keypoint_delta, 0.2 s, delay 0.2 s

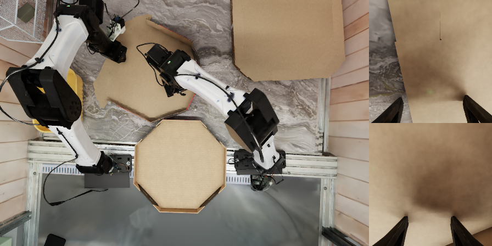R -25 724 156, 0 100 -1, 93 0 38, 59. L -281 724 285, 4 100 -2, 89 -5 -45, 77. Camera 739, 0 100 2, 100 0 0

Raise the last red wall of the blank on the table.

R497511500498501498506499502 L505505497479502509508497493
